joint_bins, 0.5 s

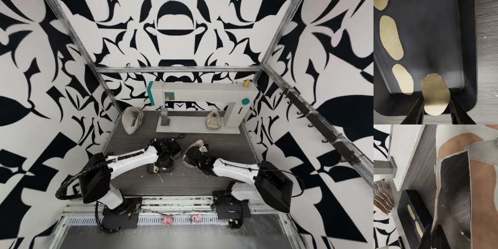R joints 50 75 32 -3 19 96, 259 -85 87, 68 29 -68, -52 -46 -72, 5. L joints -53 98 68 -56 -10 -45, 198 72 66, 13 8 -99, -15 -98 -10, 32. Camera -71 -41 802, 62 -5 -78, -7 -100 1

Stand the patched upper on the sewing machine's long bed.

100 128 148 93 75 129 0 97 107 106 151 93 166 59
